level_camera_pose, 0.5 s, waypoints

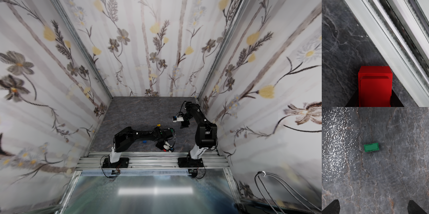R 188 772 424, -34 94 -5, -10 2 100, 77. L 30 882 246, 18 97 -16, -59 -2 -81, 31. Camera 900, 1 78 63, 100 -1 0
R547693356466594495490502600077 L508721311518597484441498419031

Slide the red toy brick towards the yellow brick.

R547693356466594495490502599076 L505717332524597496488499401000
